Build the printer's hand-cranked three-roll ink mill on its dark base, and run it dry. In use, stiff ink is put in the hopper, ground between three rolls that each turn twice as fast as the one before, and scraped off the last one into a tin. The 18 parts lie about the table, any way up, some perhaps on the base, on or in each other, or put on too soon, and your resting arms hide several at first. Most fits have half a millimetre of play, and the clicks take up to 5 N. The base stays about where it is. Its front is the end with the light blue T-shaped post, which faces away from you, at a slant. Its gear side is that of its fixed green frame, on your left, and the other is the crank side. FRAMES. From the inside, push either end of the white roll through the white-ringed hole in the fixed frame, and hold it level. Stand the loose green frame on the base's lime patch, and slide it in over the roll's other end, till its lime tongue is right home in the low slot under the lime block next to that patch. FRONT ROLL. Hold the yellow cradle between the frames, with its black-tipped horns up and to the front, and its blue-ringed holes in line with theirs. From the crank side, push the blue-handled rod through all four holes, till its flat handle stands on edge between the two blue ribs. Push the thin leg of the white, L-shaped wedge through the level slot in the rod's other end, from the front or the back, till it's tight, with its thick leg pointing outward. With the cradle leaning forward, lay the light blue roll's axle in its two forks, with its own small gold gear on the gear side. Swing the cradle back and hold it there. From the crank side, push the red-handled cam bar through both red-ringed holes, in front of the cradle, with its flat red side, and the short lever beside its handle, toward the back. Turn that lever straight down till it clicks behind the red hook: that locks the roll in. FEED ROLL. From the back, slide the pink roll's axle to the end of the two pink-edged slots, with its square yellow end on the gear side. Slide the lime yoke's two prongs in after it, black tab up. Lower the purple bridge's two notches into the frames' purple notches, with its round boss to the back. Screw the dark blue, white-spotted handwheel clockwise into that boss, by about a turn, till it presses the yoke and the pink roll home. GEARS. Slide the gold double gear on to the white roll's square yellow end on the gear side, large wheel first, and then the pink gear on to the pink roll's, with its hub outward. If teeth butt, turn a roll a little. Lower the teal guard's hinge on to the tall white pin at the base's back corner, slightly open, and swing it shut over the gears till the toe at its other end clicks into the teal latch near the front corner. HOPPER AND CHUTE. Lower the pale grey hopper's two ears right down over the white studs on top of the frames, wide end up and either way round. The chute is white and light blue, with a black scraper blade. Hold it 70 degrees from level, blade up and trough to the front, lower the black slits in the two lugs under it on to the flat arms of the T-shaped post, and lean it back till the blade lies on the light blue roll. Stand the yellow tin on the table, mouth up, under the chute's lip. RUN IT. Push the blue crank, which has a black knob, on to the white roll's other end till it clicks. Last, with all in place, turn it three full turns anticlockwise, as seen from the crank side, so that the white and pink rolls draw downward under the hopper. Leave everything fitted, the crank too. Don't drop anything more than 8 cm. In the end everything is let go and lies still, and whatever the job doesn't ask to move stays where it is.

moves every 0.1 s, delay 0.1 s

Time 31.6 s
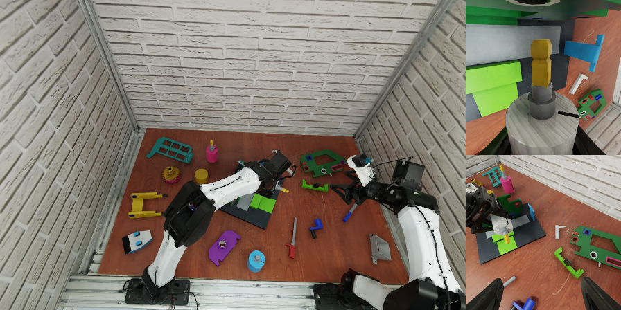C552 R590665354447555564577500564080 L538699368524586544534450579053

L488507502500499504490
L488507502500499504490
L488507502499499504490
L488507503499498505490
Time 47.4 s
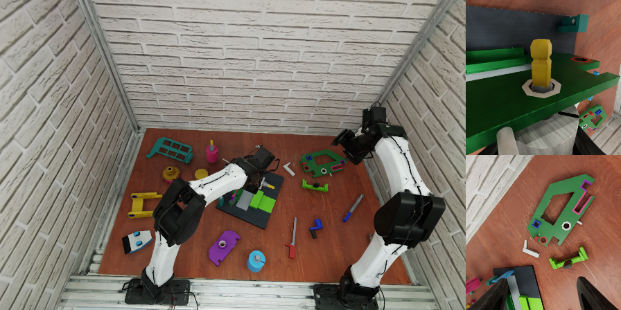C552 R605674392491588547570539440072 L526701373521587545536451579053

R509529517496519497500
R510533516495520496500
R510531514496519496500
R509536513495520495500
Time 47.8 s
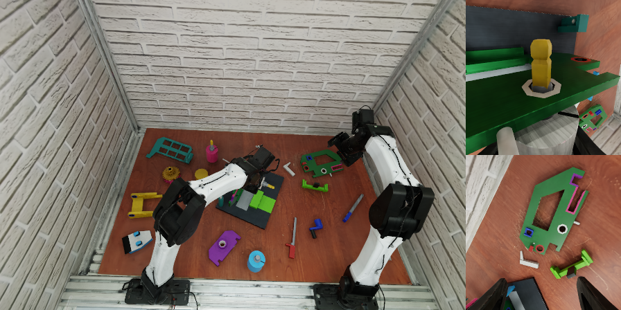C552 R605684396497591542559535427072 L526701373521587545536451579053

R510538512495521495500
R510537510495519494500
R510541508495519494500
R510540507496518493500
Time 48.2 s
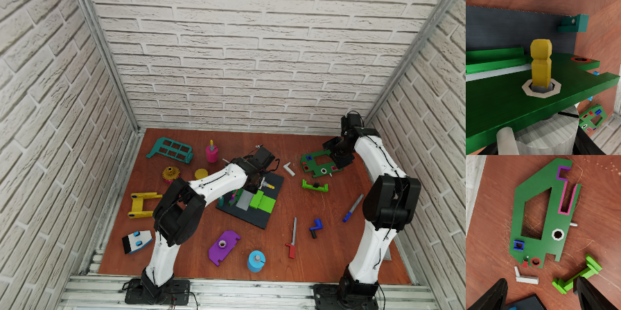C552 R606695399504593535547530417072 L526701373521587545536451579053

R510537506496517493500
R510534505496515493500
R510523503498511494500
R510517504499508494500
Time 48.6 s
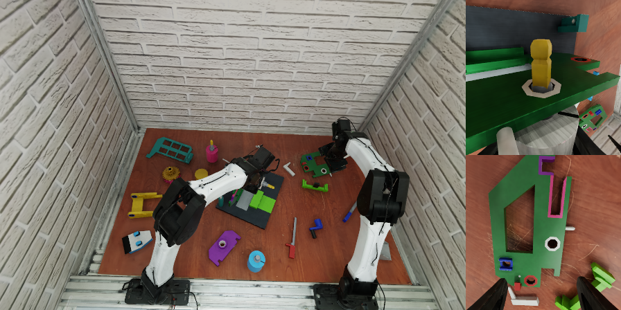C552 R606706400510595530536525410072 L526701373521587545536451579053

R510514504500506494500
R509516504499504494500
R509518502498504494500
R509518501498503494500
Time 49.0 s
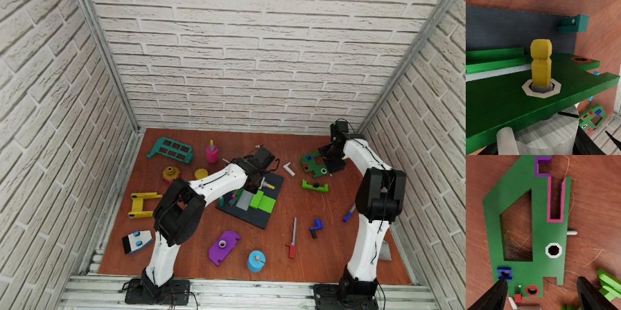C552 R607709402511595530532525409072 L526701373521587545536451579053

R509516501498503494500
R509516501498503494500
R509516500498503494500
R509513499498503494500
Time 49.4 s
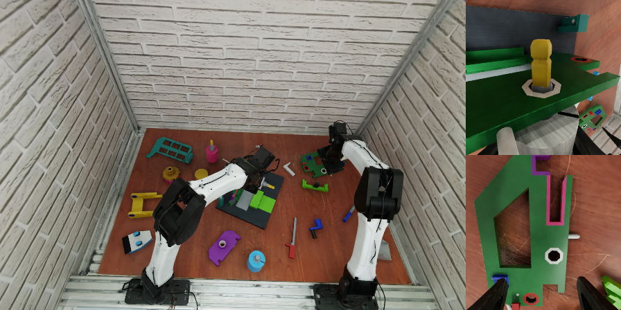C552 R607712403512595530531525408072 L526701373521587545536451579053

R509510499498503494500
R509509498498503494500
R509508498498502494500
R508508498498502494500
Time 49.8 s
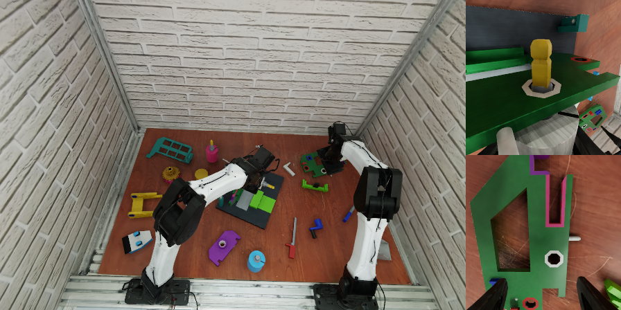C552 R607713403512595530531525408072 L526701373521587545536451579053

R508508498498502494500
R507507497498502495500
R504505498499501497500
R502502499
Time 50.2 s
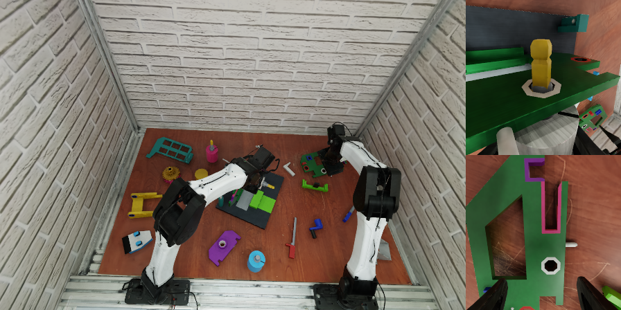C552 R609714403516595528530523407072 L526701373521587545536451579053

hold
hold
hold
hold
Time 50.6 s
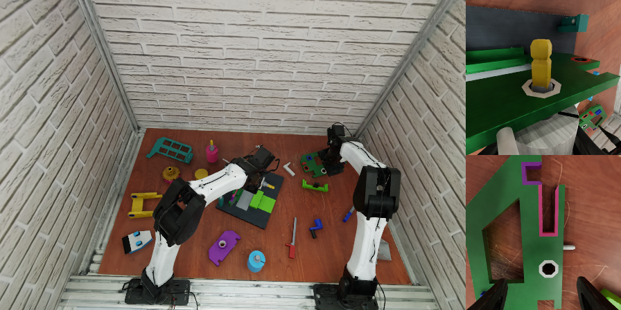C552 R610715402518594528530522407072 L526701373521587545536451579053

hold
R501510503
R503518505
R503520505
R504520504
R504515505
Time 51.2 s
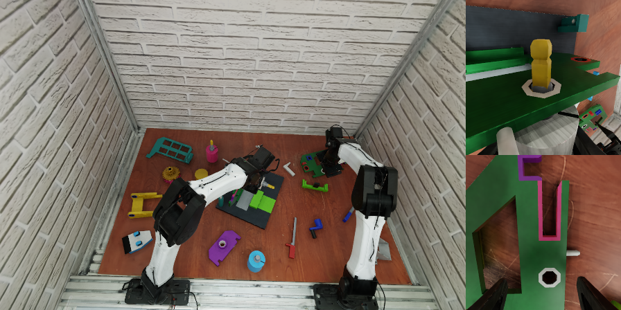C552 R610720403518595527530521407072 L526701373521587545536451579053

R504511506
R503511506
R503508504
R502505502
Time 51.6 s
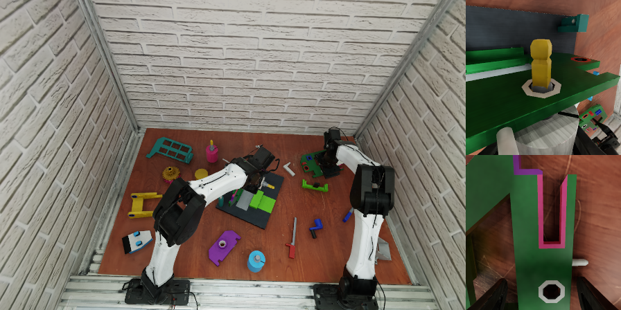C552 R610723405518594528530522407072 L526701373521587545536451579053

R502504502
R502504502
R502504502
R502504502
R502504502
R502504502
R502504501
R502504501
R501504499499500500466
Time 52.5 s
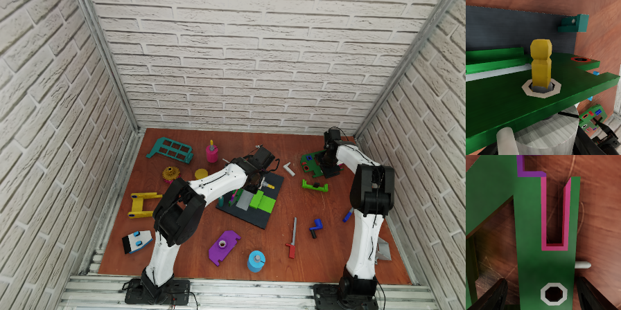C552 R610723405518594529531523408072 L526701373521587545536451579053

R501504498499500500466
R499503498499500500482
R499502498499500500490
R499502498499500500489
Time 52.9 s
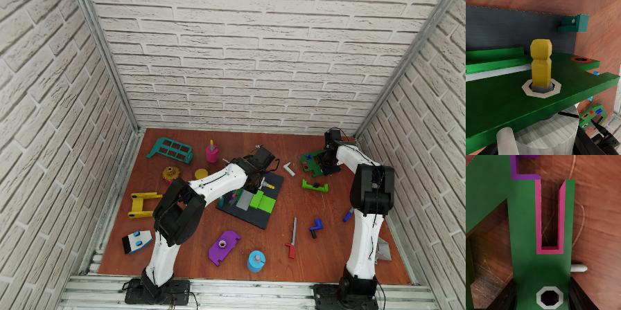C552 R611724406518594529531523408050 L526701373521587545536451579053

R499501498499500500489
R499499498
R499496498
R499491498
R499486498
R499486498
R499486498
R499486498
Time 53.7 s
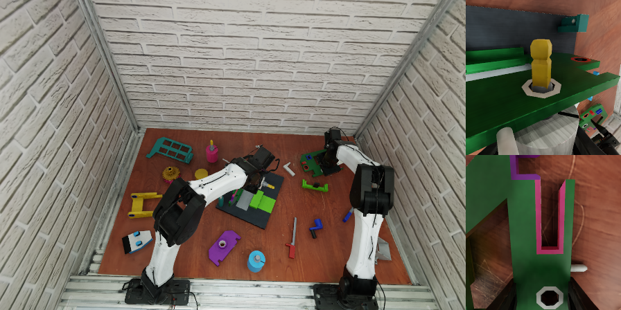C552 R611724405518594528531522407050 L526701373521587545536451579053

R499487499
R499487500
R499488501
R499490503
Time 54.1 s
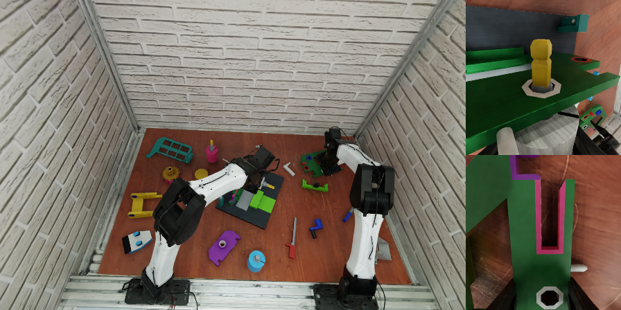C552 R611723404518595526531520407050 L526701373521587545536451579053

R499490504503500500490
R499490504503500500490
R500491504503500500490
R500491504503500500490
R500491504503500500490
R499491504503500500490
R500492504503500500490
R500494503
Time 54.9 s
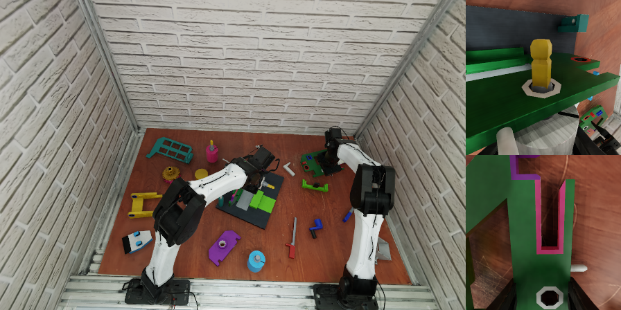C552 R611722404518595526531520407050 L526701373521587545536451579053

R500498503
R500501502
R500502502
R500502501
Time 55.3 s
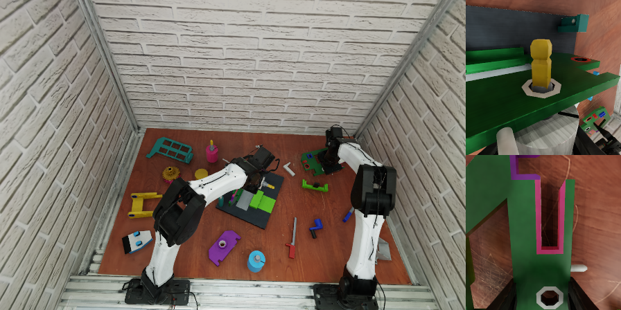C552 R611720405518594528531521407050 L526701373521587545536451579053

R500502501
R500502500
R500503499
R500502499
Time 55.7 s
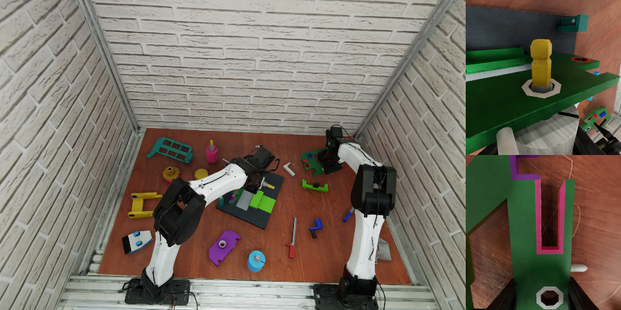C552 R611720405518594529531522407050 L526701373521587545536451579053

R500503499
R500503498
R504502500499495500490
R507502502499490500490
R511502503499484500490
R514502505499480499490
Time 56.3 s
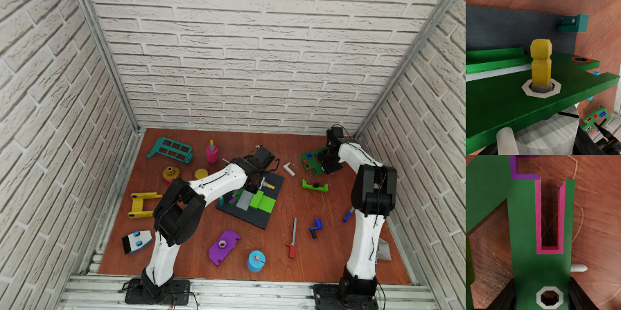C552 R611720406516594529535522409050 L526701373521587545536451579053

R515502506500477499490
R513502507500475499490
R512502509500474499490
R511502510500474499490
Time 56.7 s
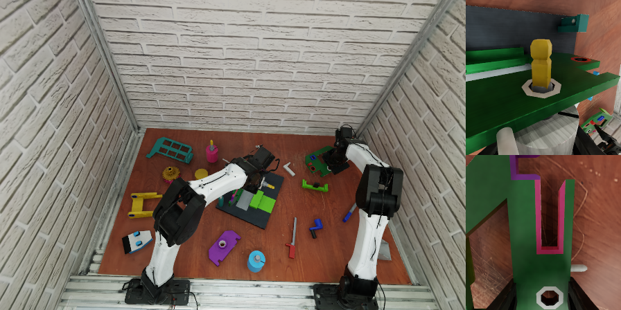C552 R617720406511594531551522417050 L526701373521587545536451579053

R511503510500474499490
R510509507498474500490
R510516504496474500490
R509519502494474500490
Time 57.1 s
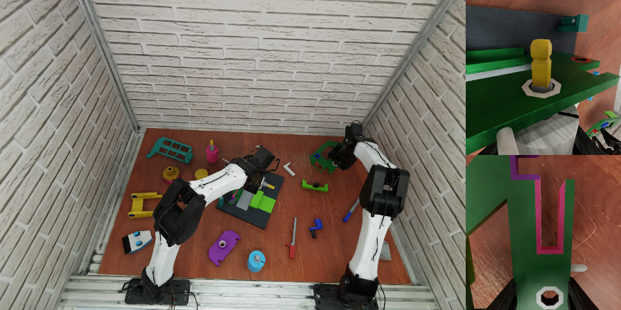C552 R622715410506593537568524431050 L526701373521587545536451579053

R508519501494474501490
R506517500495476501490
R502516498495481502490
R499519496495485502490
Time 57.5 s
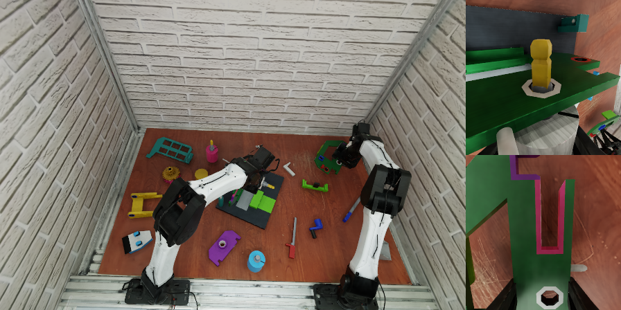C552 R626716412500593536581521445050 L526701373521587545536451579053

R497521496496488502490
R496525496496491503490
R497526496496494503490
R497528496496496503490
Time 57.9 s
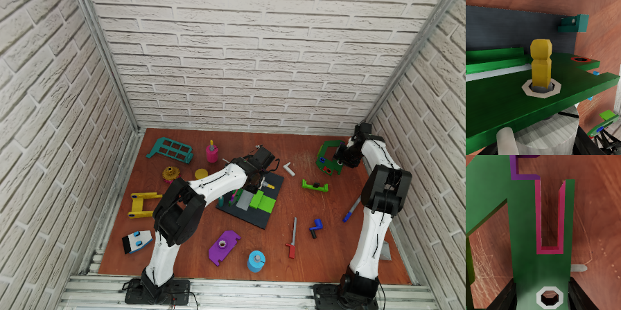C552 R626716412497593536587520454050 L526701373521587545536451579053

R497526497496498503490
R497524497496498503490
R497523496496498503490
R497523496496498503490
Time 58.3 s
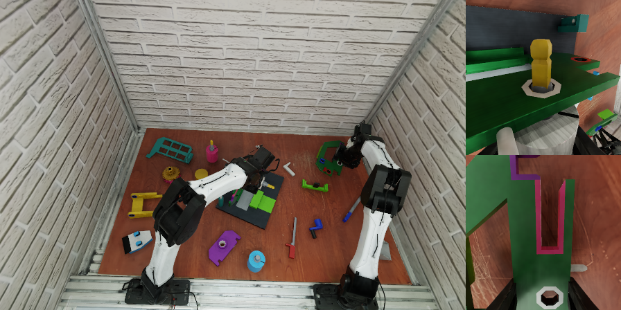C552 R627718412497593535587520455050 L526701373521587545536451579053

R497522496496498503490
R497522497496498503490
R497519496497499503490
R498511498498499502490
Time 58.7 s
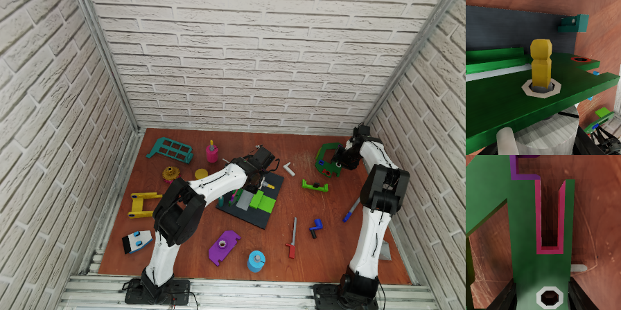C552 R626722412495594533587520455050 L526701373521587545536451579053

hold
hold
hold
hold
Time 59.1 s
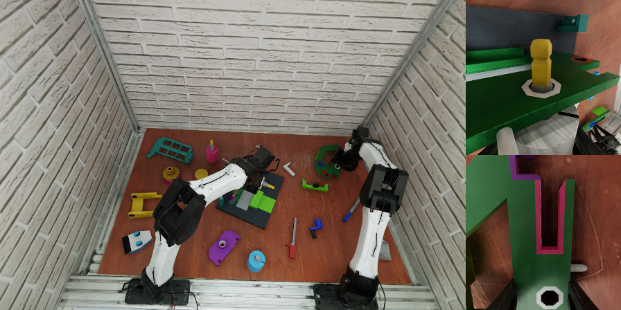C552 R626723411494594532587521456050 L526701373521587545536451579053

hold
R501500499500500500520
R501500499500500500520
R502488494500500500515
R503475489
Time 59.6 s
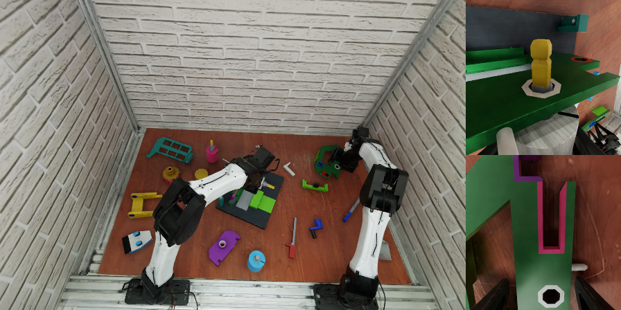C552 R626723412493594533587522456068 L526701373521587545536451579053

R504456487499501500523
R504437486499501499523
R496425485499505502512
R487423482498509505500
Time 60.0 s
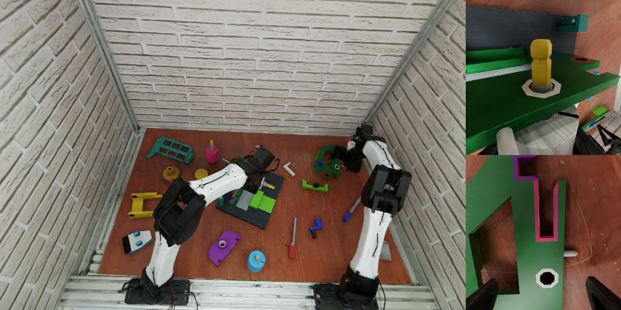C552 R627716410492595531587522455091 L526701373521587545536451579053

R477442475493514510500
R471462472489518513500
R468479471486521514500
R464486473485522515500
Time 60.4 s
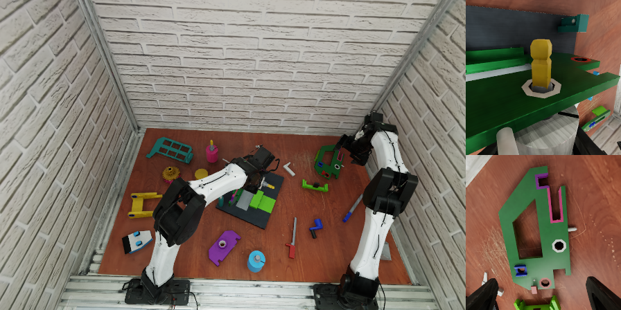C552 R623700407489595531579527445091 L526701373521587545536451579053

R466486476486523514500
R469485478487524513500
R474487479487524512500
R476487480487524511500
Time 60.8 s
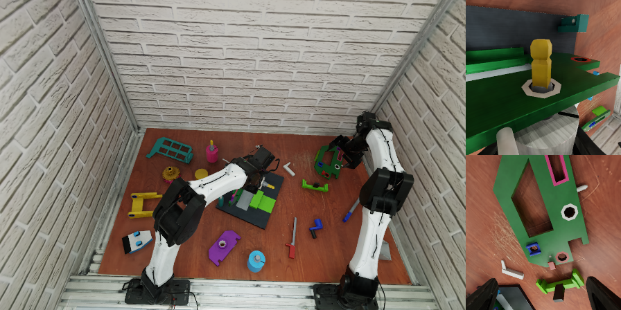C552 R614699402480596522562529427091 L526701373521587545536451579053

R479485481487525510500
R482486482488525510500
R486487483488525510500
R488489483488525509500
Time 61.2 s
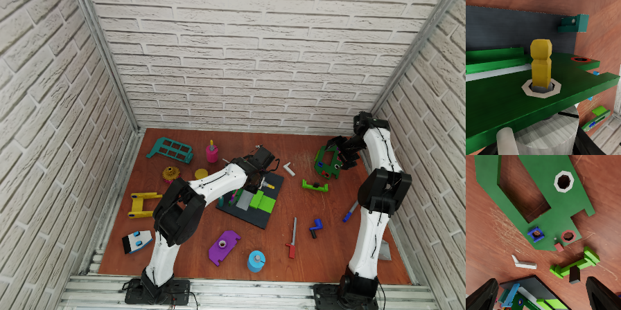C552 R609698400475595518544527415091 L526701373521587545536451579053

R492488484488526509500
R495488485488526509500
R499488486489526509500
R502488487489526509500
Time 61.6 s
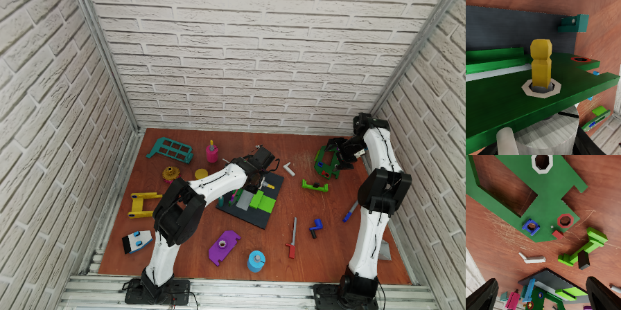C552 R606698398469594515519522404091 L526701373521587545536451579053

R508489488490527508500
R511490489490528508500
R511492490491527508500
R510493491491527509500
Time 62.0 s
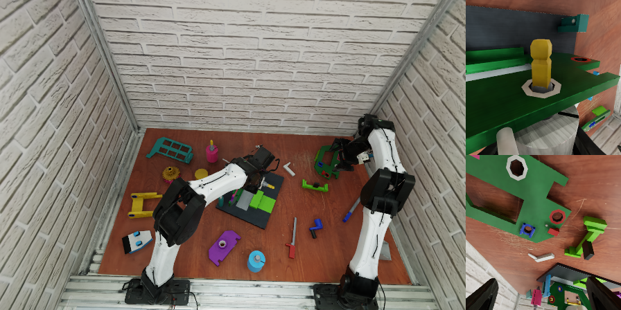C552 R609697397464592516493515401091 L526701373521587545536451579053

R509496494492526509500
R509497498493526508500
R503508502494522507500
R498516505495517505500
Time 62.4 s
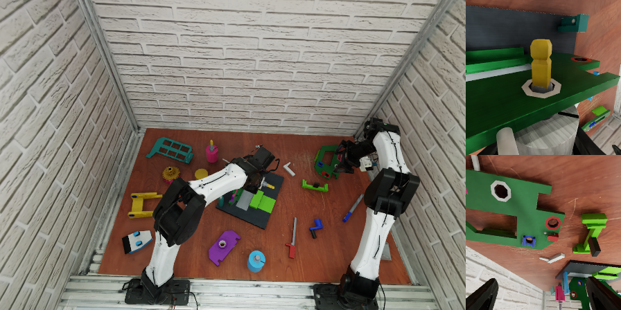C552 R612700398461590519469506405091 L526701373521587545536451579053

R495520506495513504500
R496517506497510503500
R496518504497507502500
R494522500495505501500
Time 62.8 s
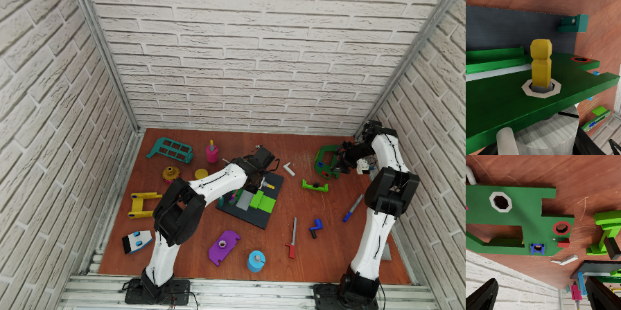C552 R613704401460588524457505410091 L526701373521587545536451579053

R493521498495503501500
R492520497494502501500
R493521495494501501500
R493521495493501501500
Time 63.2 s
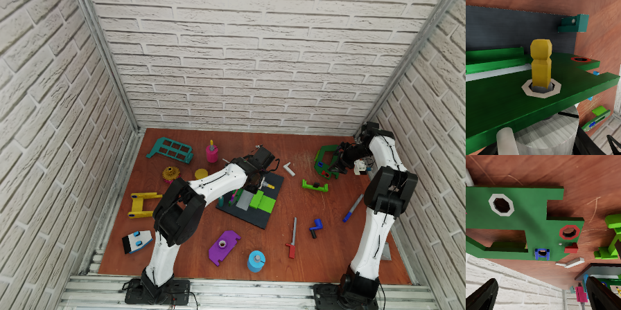C552 R612707403460588526455506411091 L526701373521587545536451579053

R493521494494501500500
R492520494494501500500
R493516493494501500500
R495513492494501500500
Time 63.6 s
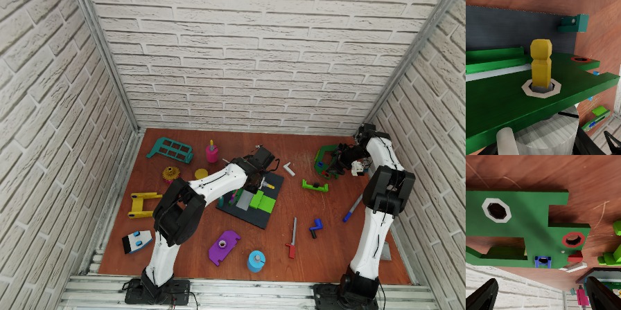C552 R611710404460588526455505411091 L526701373521587545536451579053

R496512491493501500500
R496512490493501500500
R497512490493501500500
R497511491494501500500
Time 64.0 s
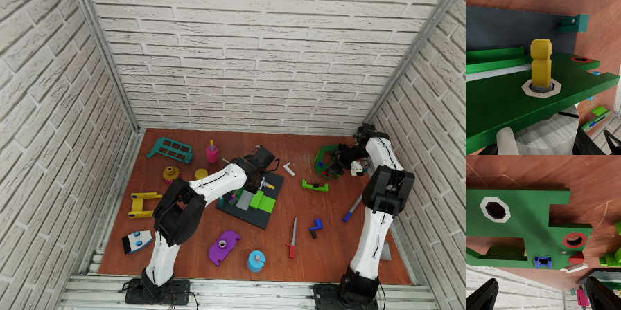C552 R611710404460588526455505411091 L526701373521587545536451579053

R497510491494501500500
R497509492494501500500
R499506494496501500500
R501503496
